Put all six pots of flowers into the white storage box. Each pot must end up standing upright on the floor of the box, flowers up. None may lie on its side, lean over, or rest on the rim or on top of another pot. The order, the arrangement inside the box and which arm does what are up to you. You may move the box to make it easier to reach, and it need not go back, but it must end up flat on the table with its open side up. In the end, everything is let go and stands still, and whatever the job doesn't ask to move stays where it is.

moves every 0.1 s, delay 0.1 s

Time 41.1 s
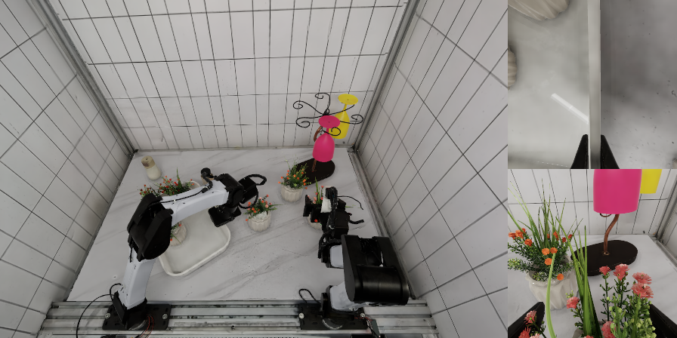C548 R554686381495519598600503505093 L465703364468594513582521553007

L533501482496496496494
L523501485496496496494
L517501486496496496494
L514501487496497496494
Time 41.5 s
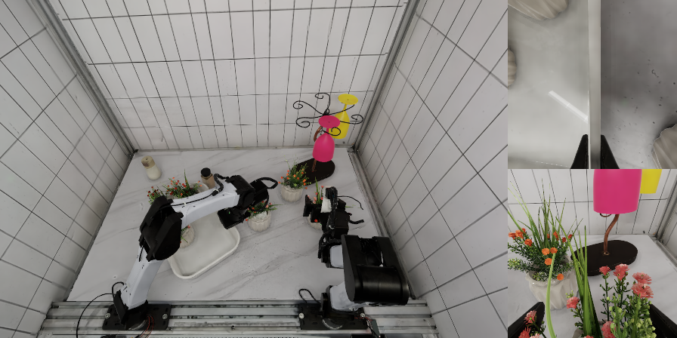C548 R554686381495519598600503505093 L470703363468594513582521554007

L513501488496497496494
L513501488496497496494
L513501487496497496494
L512501488496497496494
L510501490497497496494
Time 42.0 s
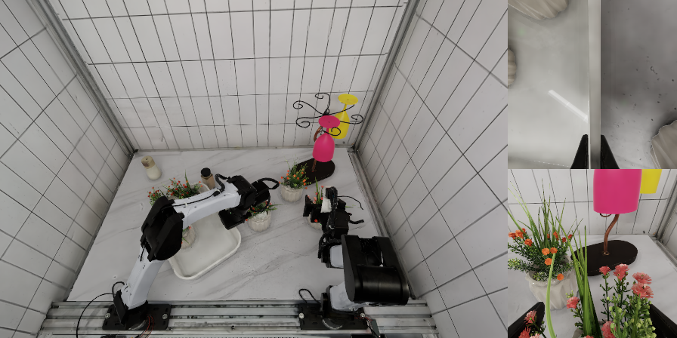C548 R554686381495519598600503505093 L472703362468594512581521554007

L506501493497498496494
L503501496497498497494
L502501497498498497494
L502501497498498498494
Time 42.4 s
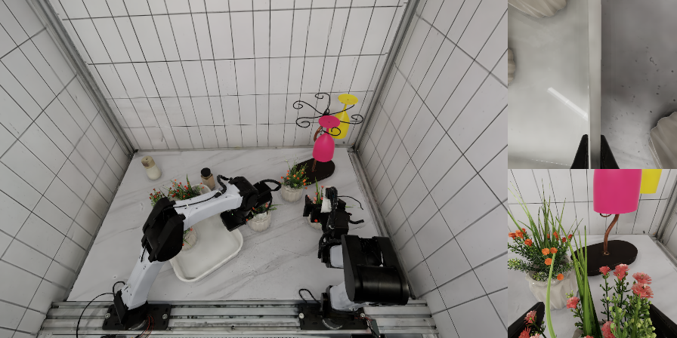C548 R554686381495519598600503505093 L473703360469594511581521555007

L502501498498499498494
L501501498
L501501498
hold
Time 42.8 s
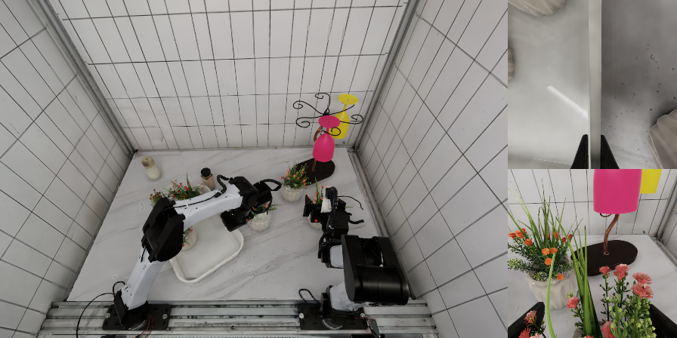C548 R554686381495519598600503505093 L473703360470595510581520555007

hold
L501501499499499499536
L501500499499499499536
L497499503502501502526
L490496510506504506500
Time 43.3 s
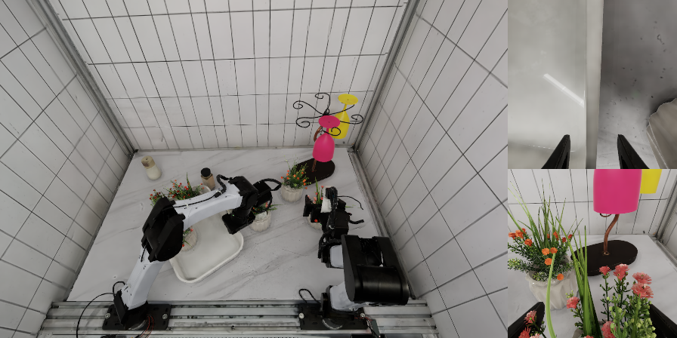C548 R554686381495519598600503505093 L477704356477597501580518557042

L488485512508505507500
L487474512508505507500
R500489500 L485455512513505502500
R500478500 L484438514518506497500
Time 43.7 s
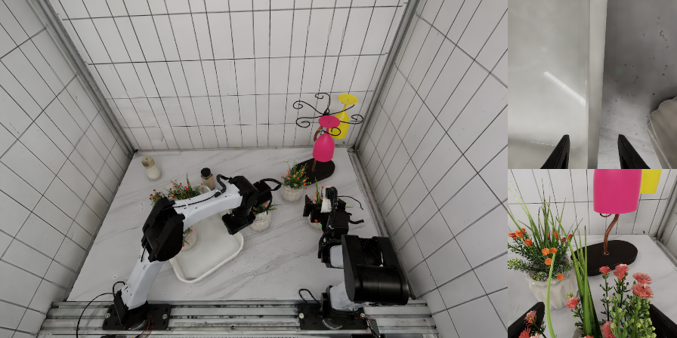C548 R554686380495519598600503505093 L477702356477597501580518557042

R494468500497498499480 L471427514518509497500
R488467501493496499480 L460425515517510500500
R470483500481492496469 L440438515514513504500
R453501497469488493479 L421452515512514508500
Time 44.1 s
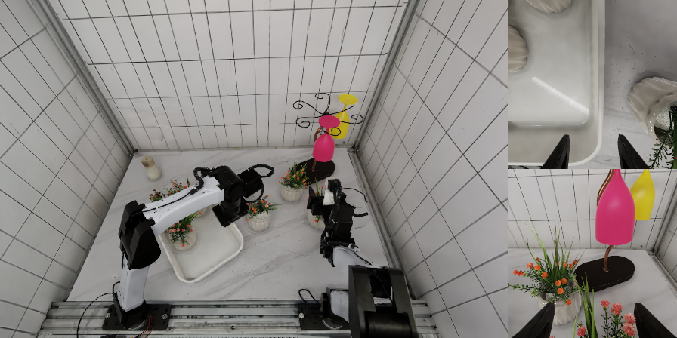C548 R551669382492515599600502508065 L471681357489598514585502553042

R442517494459484488469 L408464514511516510500
R444527489454484484479 L408468516512519509500
R448535485451484479488 L409475517512522508500
R450540482450484476500 L410482517511524508500
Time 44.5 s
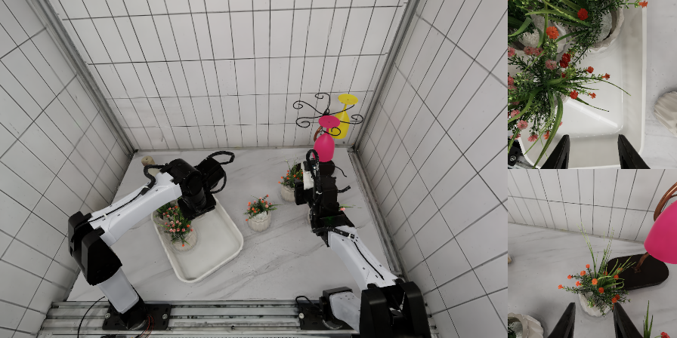C548 R529665384475546585596498529034 L443673358489598517589502545042

R452542478452485473500 L411487517509526508500
R453540476455485471500 L413490516508527508500
R462543475462488472500 L415492515506528507500
R471545475467490474500 L415493513504529506500
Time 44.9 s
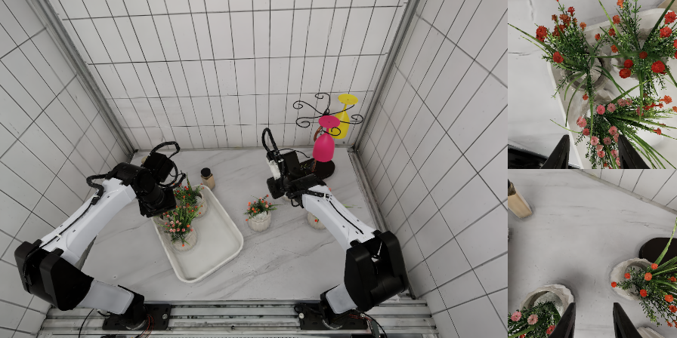C548 R508673384476580555587493548034 L414671360492598521595501531042

R489546476475494479500 L416493512503528505500
R499540481482495483500 L416494511503528505500
R506525485489498489500 L421494510503526505500
R506512491494498493500 L424493512503525505500
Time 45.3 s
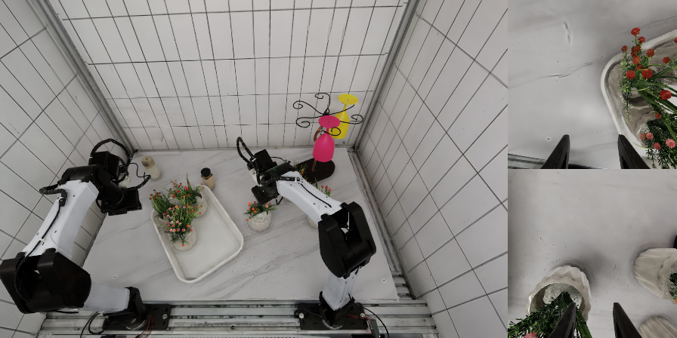C548 R504686379488593536583490555034 L387672362499598521598497517042

R503503494497499496500 L440492511503521506500
R502502495498499496500 L453492507503517507500
R502502495498499496500 L473493504502514507500
R502502495497499497500 L484493502502510507500
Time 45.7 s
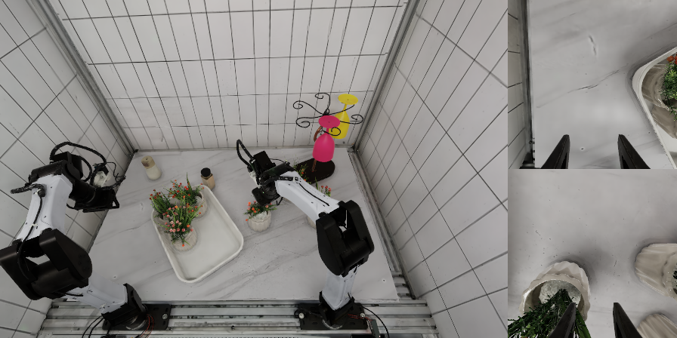C548 R505687378489593535583489555034 L373672364504597522600495504042

R502502496498499498500 L489494502502507507500
R501501498 L488494501501504507500
R501502499 L487494501501502507500
L487494501501502507500
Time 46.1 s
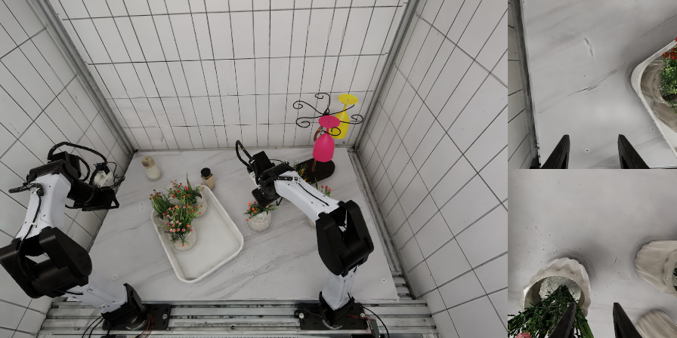C548 R505687377490594534582488556034 L373671365505597523600495499042

L488495501501501507500
L490497500500500506500
L493498500500500504500
L495498501501499503500
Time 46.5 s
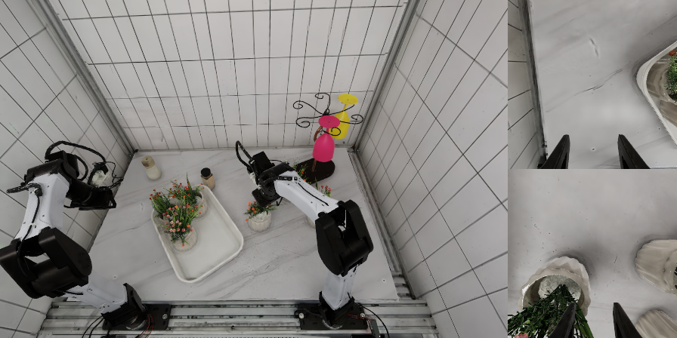C548 R505687377491594533582488556034 L370670364501597523600500498042

L497498502
L499499502
hold
hold
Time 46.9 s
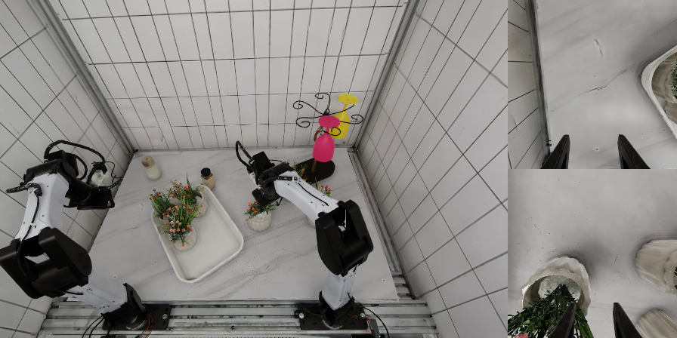C548 R505687377491594533582488556034 L369670365499597523600502498042

hold
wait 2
R498508498
R497517496
R497530496
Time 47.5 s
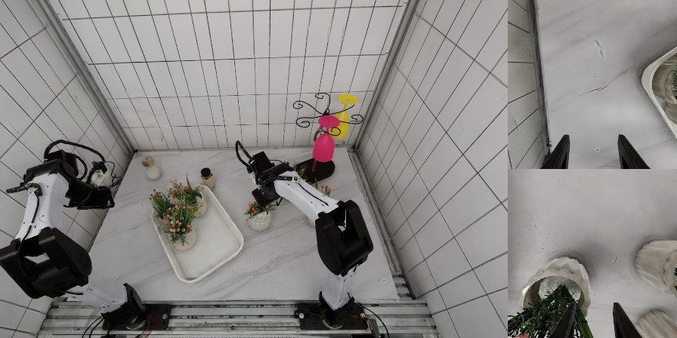C548 R504688377490594534582488556034 L369670365499597524600502498042

R499539496
R500535500
R499529502
R498515503
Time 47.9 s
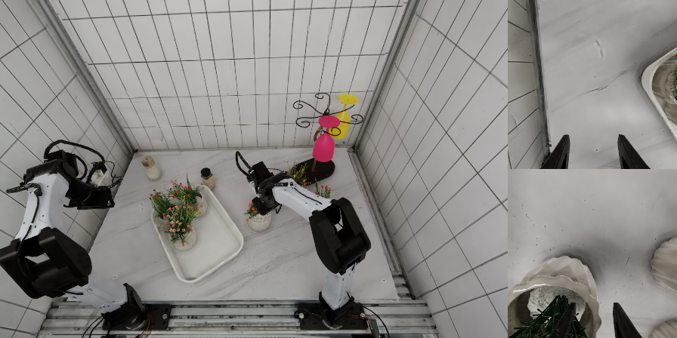C548 R505699375491594532581488557034 L369670365499597524600501499042

R499507503
R500503501
R501504499
R502505497
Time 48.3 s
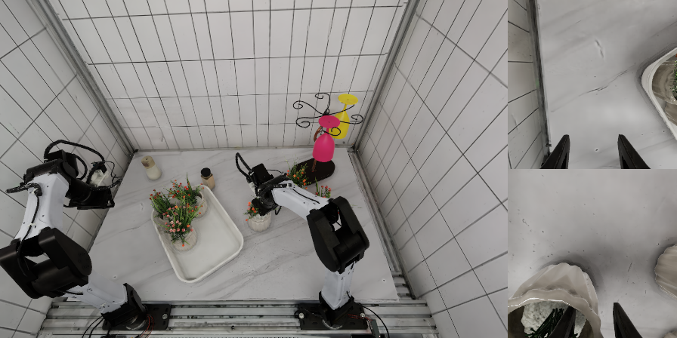C548 R504700377490594534581488557034 L369670365499597524600502499042

R502505497
R502504497499501499466
R501501498499501500466
R501500499499501500486
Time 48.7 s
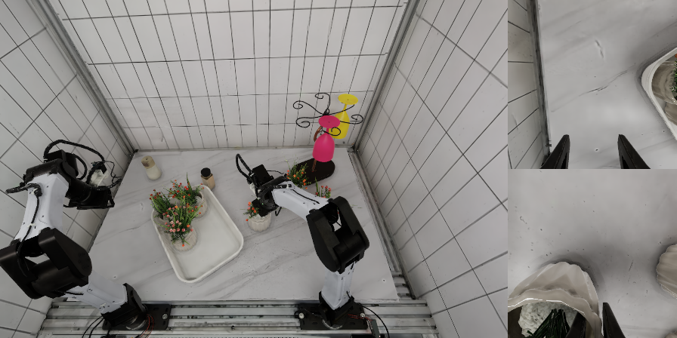C548 R504701376490594534581488557012 L369670365499597524600502499042

R501500498499501500489
R501496498499501500489
R501492498499501500489
R501483498
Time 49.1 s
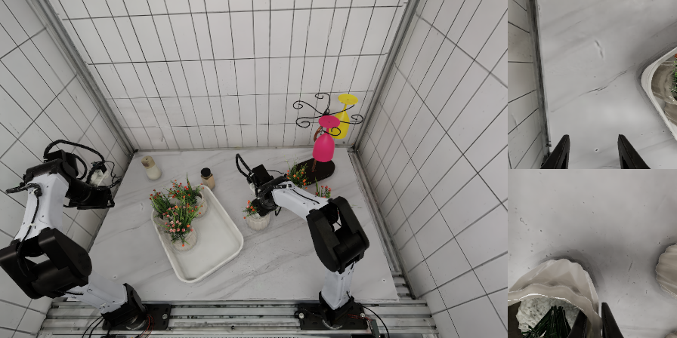C548 R504701376490594534582488556012 L369670365499597524600501499042

R501474498
R499468501
R496464505503500502490
R496469505504500502490
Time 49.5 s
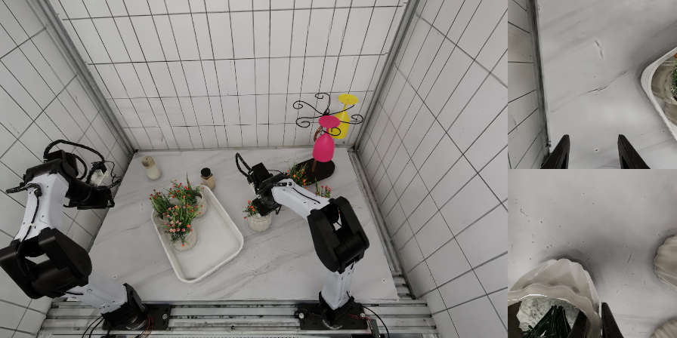C548 R505697375493595530582488557012 L369670365499597524600501499042

R497475504504500502490
R497479504504500503490
R496479505504500503490
R495479507505500504490
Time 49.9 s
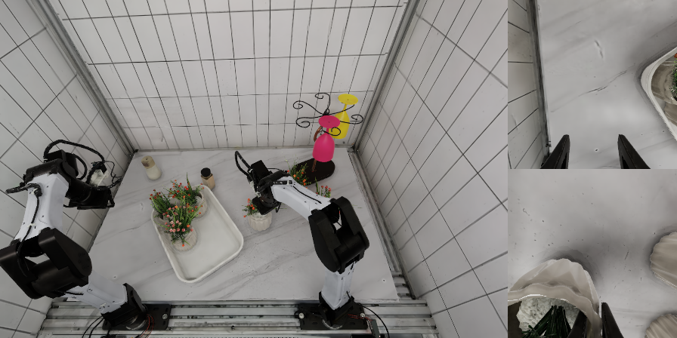C548 R506696374494596529581488557012 L369670365499597524600501499042

R495480507505500504490
R497485504504500503490
R498491503502500502490
R499497501
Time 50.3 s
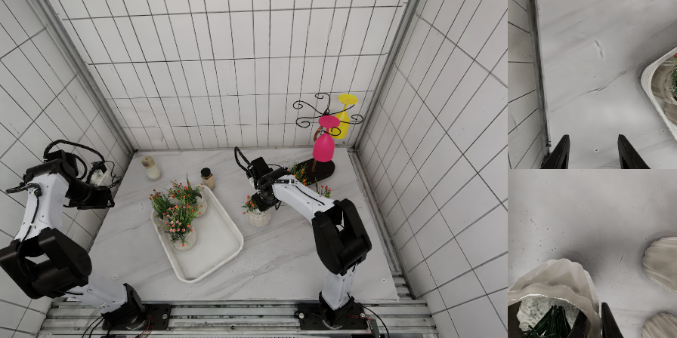C548 R505691376492594533582488556012 L369670365499597524600501499042

hold
R500502500
R500502500
R500502500
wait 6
R500493500
R500484500
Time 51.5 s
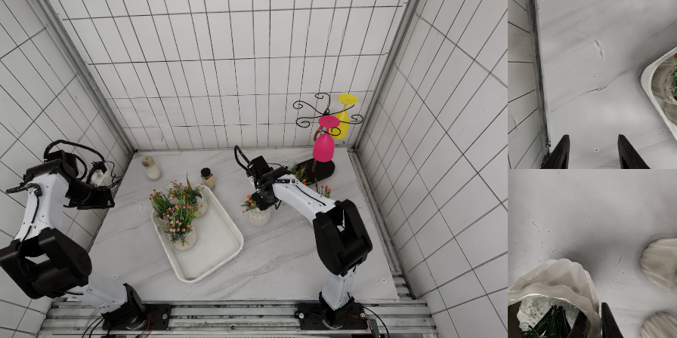C548 R504690376492594533582488556012 L370670365499597524600501499042

R497470500500498500490
R495461499500497500490
R486461496499494499490
R477466492498492498490
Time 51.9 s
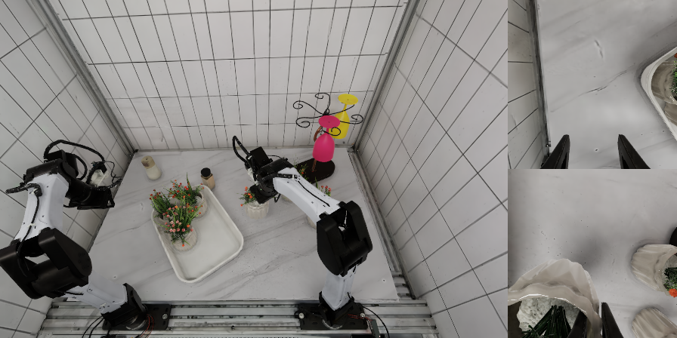C548 R502677379489592537582487556012 L370670365499597524600501499042

R460481489496488497490
R450494487494486496490
R439506487494484495490
R432510487495482495490
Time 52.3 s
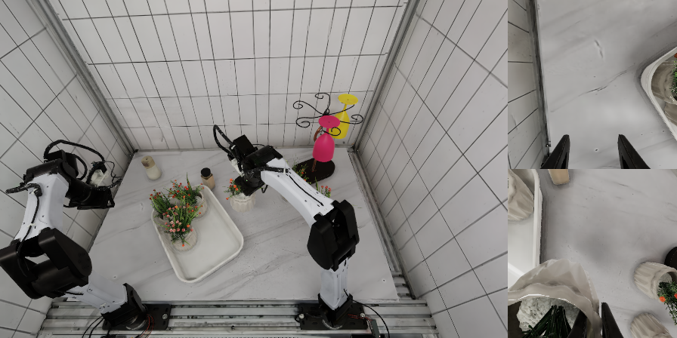C548 R486668377484592535574487566012 L370670365499597524600501499042

R429513488496483496490
R430515489497484496490
R444521490497487496490
R457527490497490496490
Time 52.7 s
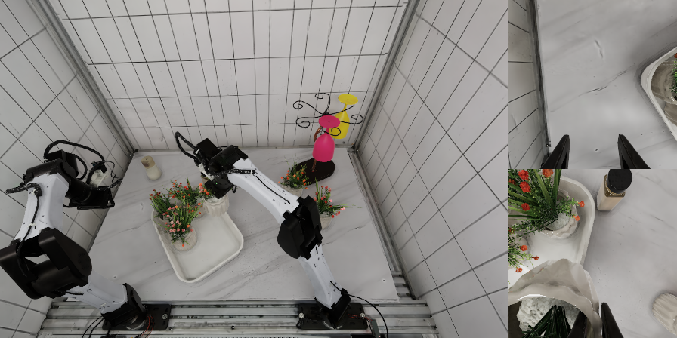C548 R460670376478592532562487577012 L370670365499597524600501499042

R476536491496494495490
R486540495497497496490
R493551498498498497490
R495561500
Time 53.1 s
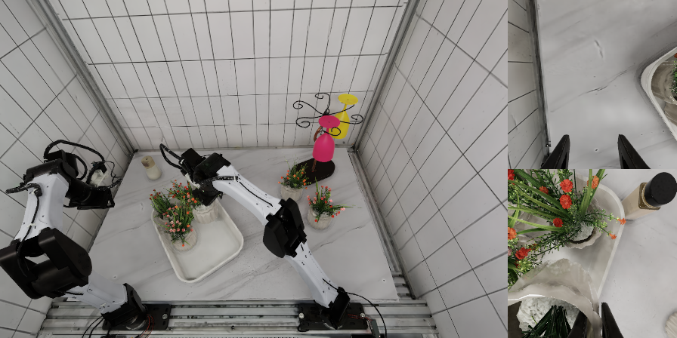C548 R455682373482595527558488580012 L370670365499597524600501499042

R495553501
R491533504505499506490
R486512507507499509490
R487506507507499508490
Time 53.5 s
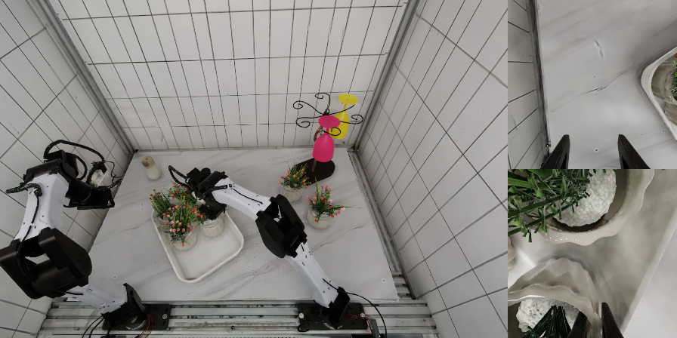C548 R456700372484596524558489581012 L370670365499597524600501499042

R491504504504499505490
R495504501502499502490
R498504498
R499504498
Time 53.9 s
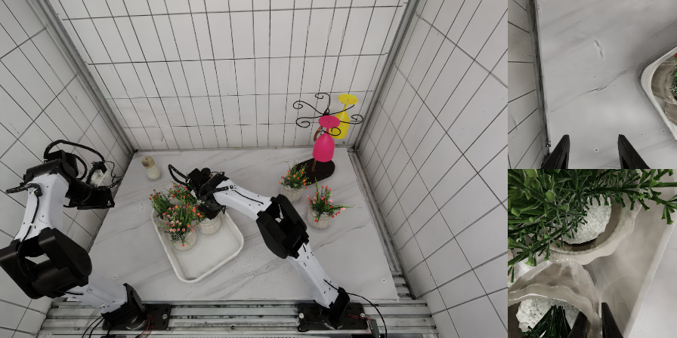C548 R454700374481594528558488581012 L370670365499597524600501499042

R499505497
R499505497
R500505497
R500504497
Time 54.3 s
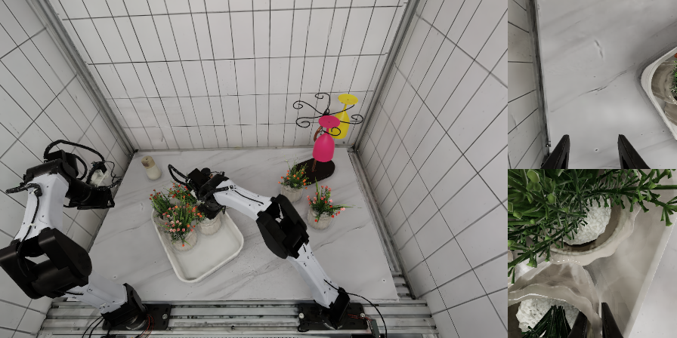C548 R454700374481594528558488581012 L370670365499597524600501499042

R500505497
R500505498
R500505498
R500505498
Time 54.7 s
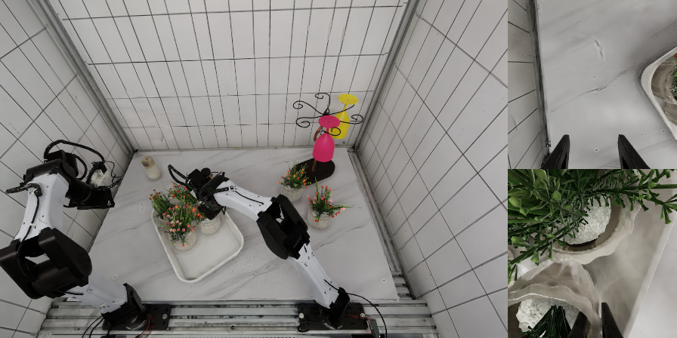C548 R454700373481594529558487580012 L370670365499597524600501499042

R500505498
R500504499500499500515
R500504499499499500515
R500492499499499499513
R502478500
R506459502499501499500
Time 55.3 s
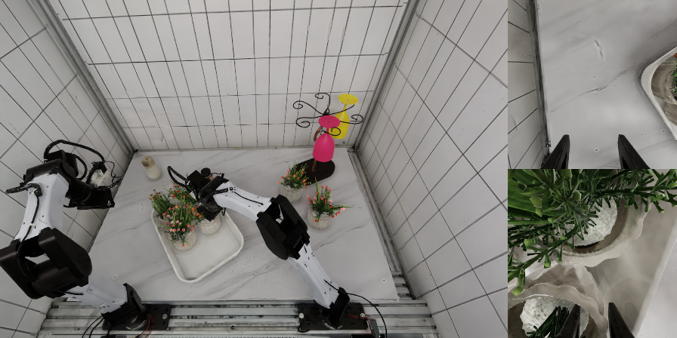C548 R453699373479593529557488581025 L370670365499597524600501499042

R510448503499502499500
R527450506497505499508
R543456510496507500508
R567469517494511501505
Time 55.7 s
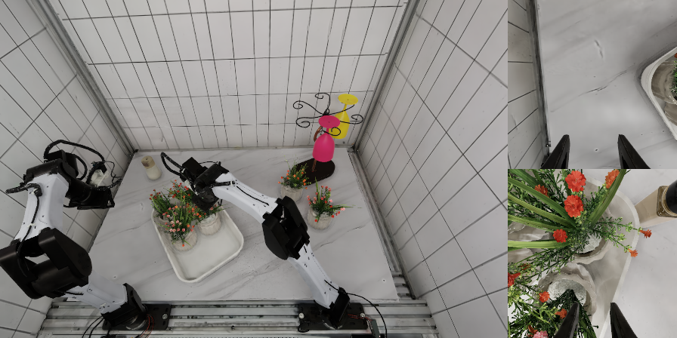C548 R453685374476593529558490580032 L370670365499597524600501499042

R583466526496515504500
R590467531498517508500
R586471532500517511500
R581480532501517513500
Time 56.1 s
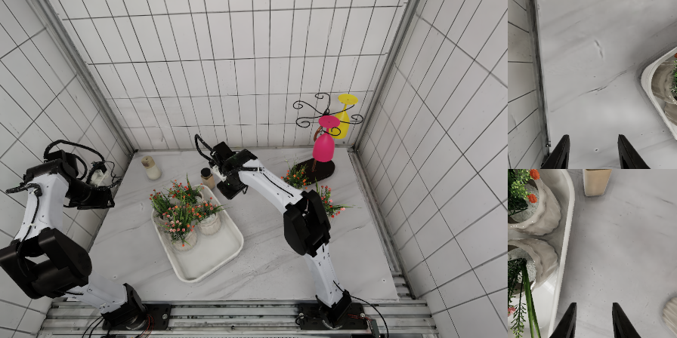C548 R480679383478593529574497568033 L370670365499597524600501499042

R577486533502516513500
R575492534503515513500
R574494535505514513500
R565501531505511511500
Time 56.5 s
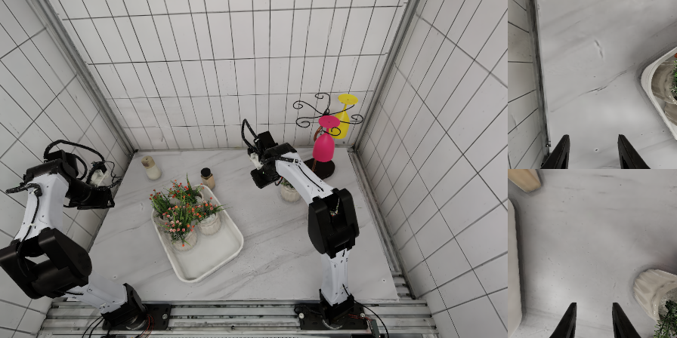C548 R507681394474591532586506551033 L370670365499597524600501499042

R557507528506509510500
R535510519506504507500
R520512513506502505500
R506502509506500504500
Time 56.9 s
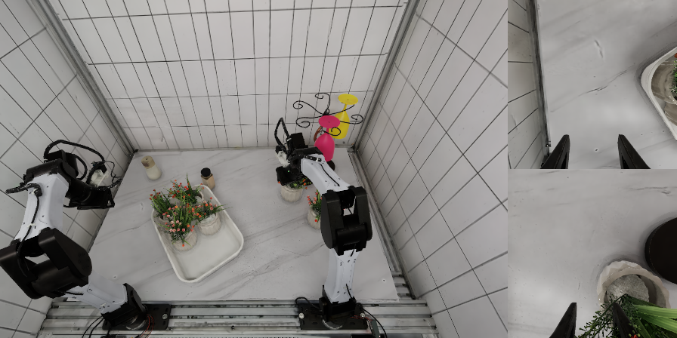C548 R523689399472589535590512541033 L370670365499597524600501499042

R503493508506499503500
R503488507505499502500
R504488505504500501500
R504489503
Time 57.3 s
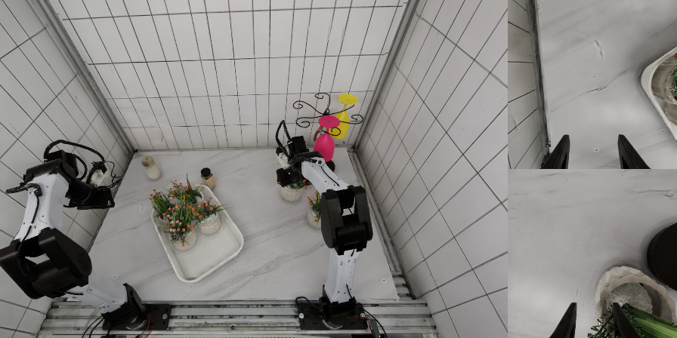C548 R522690401470588538590512543033 L370670365499597524600501499042

R505490502
R504490501
R504490501
R503491501
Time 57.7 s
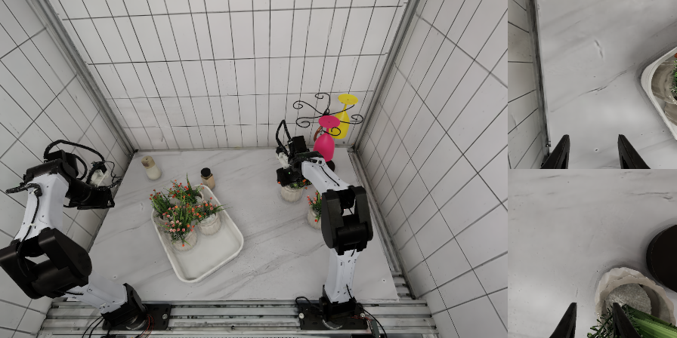C548 R522689401470587539589512543033 L370670365499597524600501499042

R502494501
R500497500
R500499500
hold
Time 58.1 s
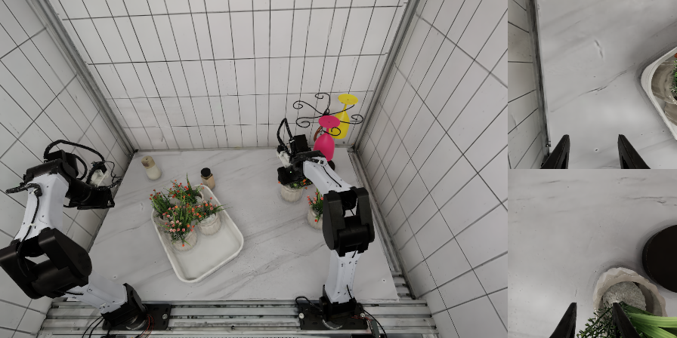C548 R522687401470587540590511543033 L370670365499597524600501499042

R499508501
R498517501
R498530501
R499543500
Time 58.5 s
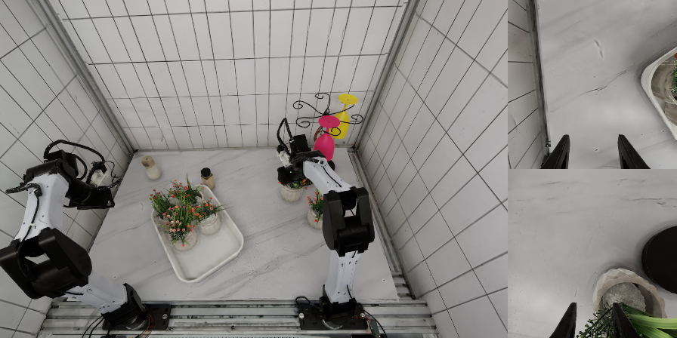C548 R522689401470586541589511543033 L370670365499597524600501499042

R498543500
R498539502
R498530503
R498524502
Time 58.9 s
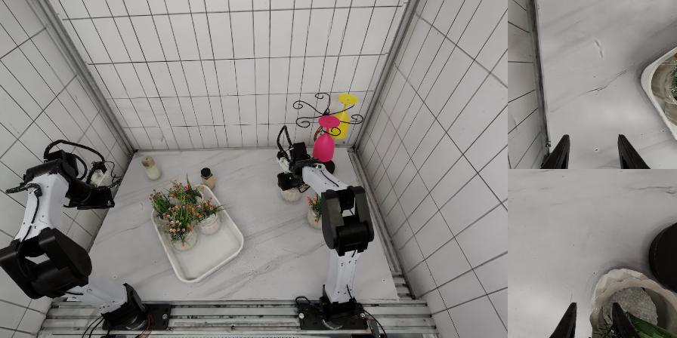C548 R523696401470586541589511543033 L370670365499597524600501499042

R498521501
R498520499497500500500
R499521498496500500500
R499522497496500500500
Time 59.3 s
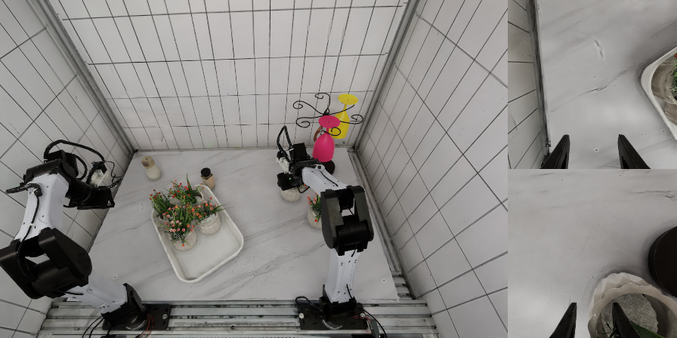C548 R522696402469585542589511544033 L370670365499597524600501499042

R499519496496500500467
R499512497497500500467
R499502500499500500486
R500499498499500499486
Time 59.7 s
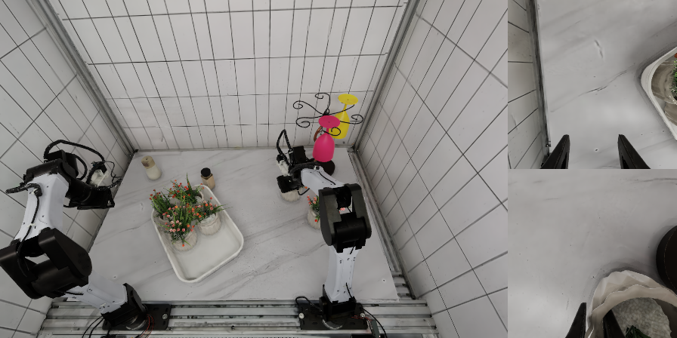C548 R522700401469586540589512543014 L370670365499597524600501499042

R500495498499500499486
R500491498
R501482498
R501473499
R501467501
R500463504503500500490
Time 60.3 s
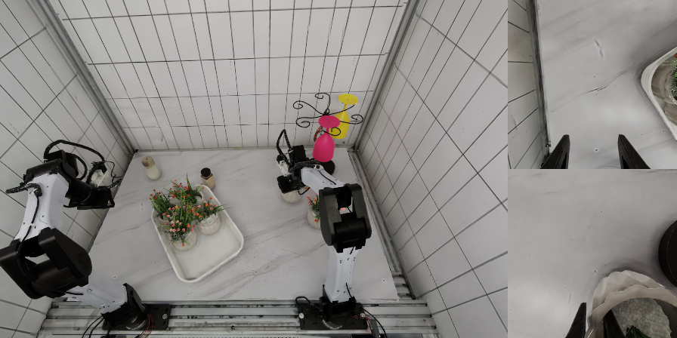C548 R522699400470588536589513543014 L370670365499597524600501499042

R499468505504500500490
R499473504505500500490
R499475505505500500490
R500475506506500501490
